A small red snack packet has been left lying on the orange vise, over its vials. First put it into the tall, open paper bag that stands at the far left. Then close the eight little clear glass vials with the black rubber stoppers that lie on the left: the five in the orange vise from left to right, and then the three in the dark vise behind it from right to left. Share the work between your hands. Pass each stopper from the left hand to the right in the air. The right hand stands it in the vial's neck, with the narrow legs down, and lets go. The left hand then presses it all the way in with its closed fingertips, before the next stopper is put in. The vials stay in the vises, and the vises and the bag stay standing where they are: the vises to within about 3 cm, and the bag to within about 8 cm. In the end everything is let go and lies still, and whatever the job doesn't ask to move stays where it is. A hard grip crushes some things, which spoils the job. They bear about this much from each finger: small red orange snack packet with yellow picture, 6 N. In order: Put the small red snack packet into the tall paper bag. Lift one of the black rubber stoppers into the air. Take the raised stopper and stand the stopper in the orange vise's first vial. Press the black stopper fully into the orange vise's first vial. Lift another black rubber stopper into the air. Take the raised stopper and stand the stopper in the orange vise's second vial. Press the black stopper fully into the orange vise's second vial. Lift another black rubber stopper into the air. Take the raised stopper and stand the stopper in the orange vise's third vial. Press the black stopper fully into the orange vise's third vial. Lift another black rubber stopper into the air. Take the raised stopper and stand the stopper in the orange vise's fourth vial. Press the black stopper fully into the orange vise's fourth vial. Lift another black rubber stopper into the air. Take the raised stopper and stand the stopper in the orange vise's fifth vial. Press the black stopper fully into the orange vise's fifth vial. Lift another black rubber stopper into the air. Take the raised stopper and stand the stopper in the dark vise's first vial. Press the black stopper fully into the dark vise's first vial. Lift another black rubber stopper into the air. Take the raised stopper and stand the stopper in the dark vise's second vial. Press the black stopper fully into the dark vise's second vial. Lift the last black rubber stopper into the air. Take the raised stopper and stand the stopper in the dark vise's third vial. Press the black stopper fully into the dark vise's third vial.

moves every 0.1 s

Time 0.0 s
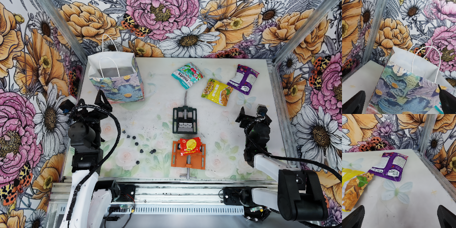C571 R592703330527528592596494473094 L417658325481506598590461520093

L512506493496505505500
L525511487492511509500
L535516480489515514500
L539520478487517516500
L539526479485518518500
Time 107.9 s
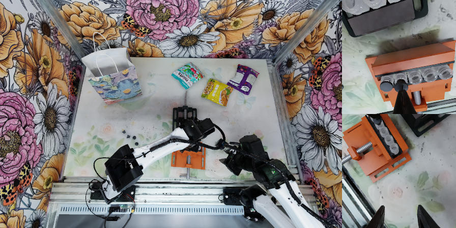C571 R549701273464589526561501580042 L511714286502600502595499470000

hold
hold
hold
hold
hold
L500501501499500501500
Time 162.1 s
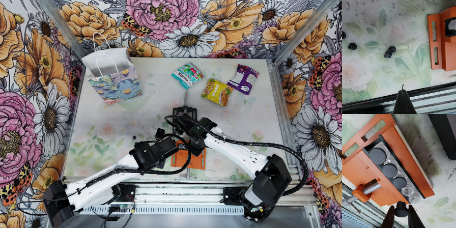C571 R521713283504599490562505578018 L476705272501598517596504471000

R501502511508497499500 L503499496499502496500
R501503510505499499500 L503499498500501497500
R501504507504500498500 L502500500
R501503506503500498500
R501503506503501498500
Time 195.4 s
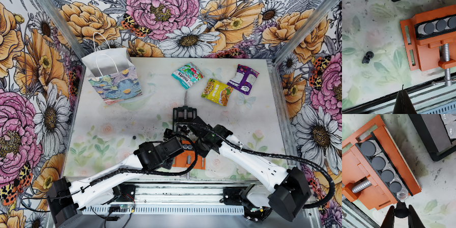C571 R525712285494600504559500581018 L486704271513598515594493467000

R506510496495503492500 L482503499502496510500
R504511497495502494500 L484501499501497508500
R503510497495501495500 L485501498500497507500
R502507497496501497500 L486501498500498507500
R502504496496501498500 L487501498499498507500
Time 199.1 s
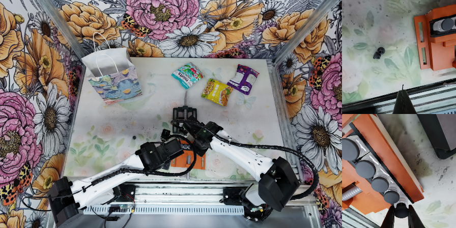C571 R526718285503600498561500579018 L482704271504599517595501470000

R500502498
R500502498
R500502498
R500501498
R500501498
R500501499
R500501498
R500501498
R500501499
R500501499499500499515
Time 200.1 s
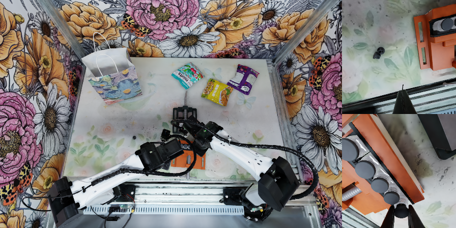C571 R526718285503600497561500579020 L482704271504599516595501470000

R500501499499500499515
R500500500500500499509
R501498502
R502497503
R502497503
R502489503504500501500
R501481502506500503500
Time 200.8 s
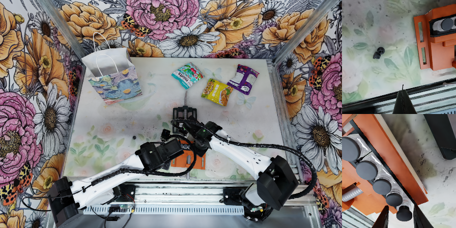C571 R526718284503600495561502579031 L482704271504599516595501470000

R507469500509500508511
R514458498511500511511
R514465497509500510506
R522476496508500509500 L515501504499500500500
R530490491506499508500 L529503508498500501500
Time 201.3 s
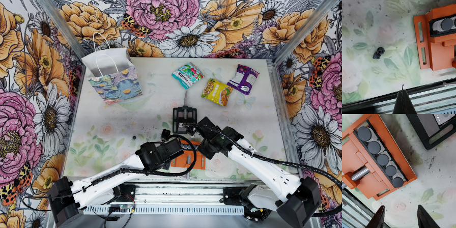C571 R532707282493600506561500579042 L483704271504599516595501470000

R533494489506499508500 L537503511497500501500
R530489492508498511500 L543504513496500500500
R528487494510497513500 L543503512496499500500
R526490494510497513500 L541502511496499500500
R527490492510496513500 L541504510495499501500
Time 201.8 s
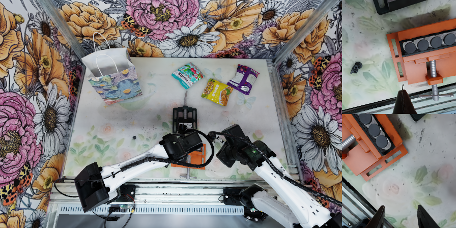C571 R549705277483597514564501577042 L500705277505599512595500469000

R526490492510495513500 L539506509494499502500
R525490493509494512500 L535506509495499503500
R526491490509493511500 L535507508494499503500
R524492488508492511500 L533507506494499504500
R522493486508492510500 L531507506494499504500
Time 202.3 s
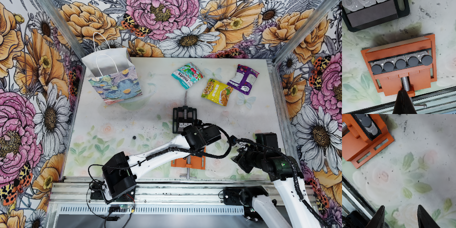C571 R564702274472592525567500574042 L517706282505600508595497469000

R511494488506490508500 L520508502495499504500
R499495492504489506500 L512512500495499505500
R492497495503490505500 L509514500495499505500
R492497498502493504500 L511516502496499504500
R494497499502496503500 L510516501496499504500
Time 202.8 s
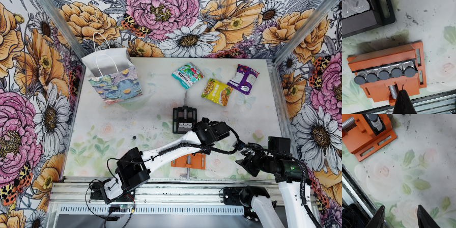C571 R566702272466590526562501579042 L523709283504600505595498469000

R495497500502497503500 L507515501496499504500
R496497500502498503500 L507512501497499503500
R496498500 L506512501497499503500
R498499500 L506512500497499503500
L506513501497499503500
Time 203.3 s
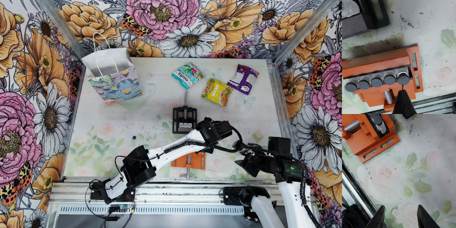C571 R565701272463589526560501580042 L527711284504600503595497469000

L504512500497499503500
L501511499498500504500
L500509499498500504500
L499508499498499503500
L500508499498499503500
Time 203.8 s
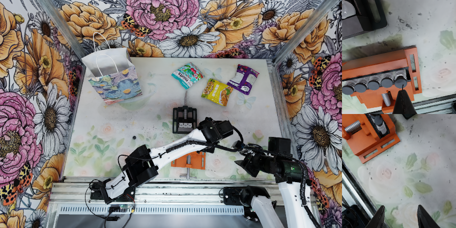C571 R565701271463589526560501580042 L527712284503600502595498469000

L499509499498499503500
L499508499498500503500
L499505499
hold
hold
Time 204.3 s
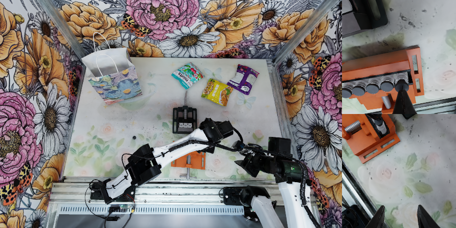C571 R565701271463589526560501580042 L527714284500600500595500470000

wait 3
L500501500
L500503500
L500505500
L500506500500500501500
L500507500
L500508501
L500510500499500502500
L500511500
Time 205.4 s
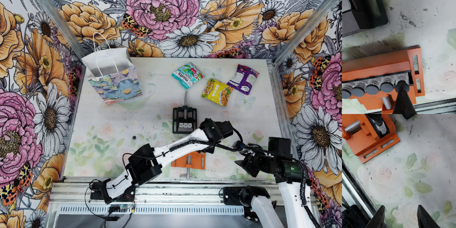C571 R565701271463589526560501580042 L527715284499600500595501470000

L501519501
L501522501
L501526501
L501526500
L500529500
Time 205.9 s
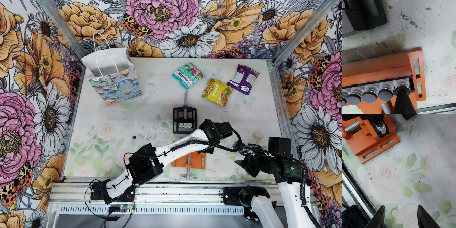C571 R565701272463589526560501580042 L527718284499600500595501470000

L501529500
L499531499
L499534499
L499537500499500503500
L499540499499500503500
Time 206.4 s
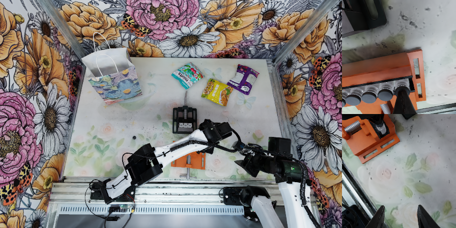C571 R565701272463589526560501580042 L527718284500600500595500470000

L498543499499500503500
L499542500499500503500
L499542500498500504500
L499542500498500505500
L499542500498500505500
L499542499498500505500
L499542499498500505500
L499542500498500505500
L498542500498500505500
L498529499498500505500
L499515499498500505500
